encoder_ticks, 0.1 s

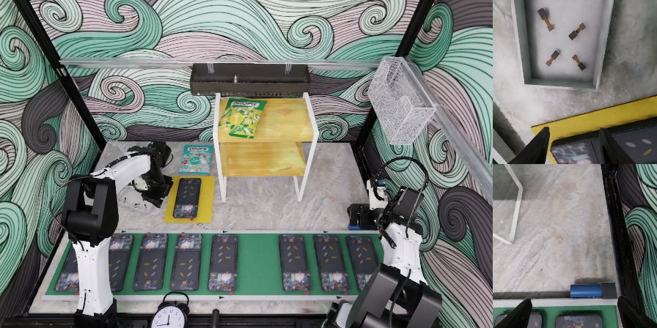R joints -32 75 46 -24 -22 -25, 314 -432 142, 69 1 -72, 0 -100 -1, 89. L joints -9 124 96 -61 -3 -83, 414 239 47, 4 5 -100, 95 -31 2, 49. Camera -130 -60 887, 65 -1 -76, 0 -100 1
1679,2897,2572,1776,1799,1764,89,1945,3463,3146,1355,2013,1109,49

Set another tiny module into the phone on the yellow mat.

1679,2897,2572,1776,1799,1764,89,2069,3473,3207,1297,2047,1584,28
